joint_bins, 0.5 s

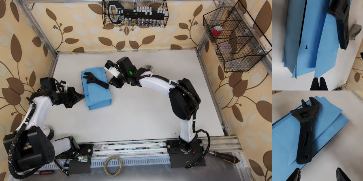R joints 42 112 86 -16 -13 -11, 369 86 151, 38 65 -66, 86 -51 -1, 48. L joints 13 70 45 -44 40 -27, 269 257 134, 42 -57 -71, 36 -61 71, 0. Camera -140 -21 875, 51 -3 -86, -5 -100 1

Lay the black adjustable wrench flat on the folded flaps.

123 115 116 127 124 125 132 144 129 138 99 134 147 0
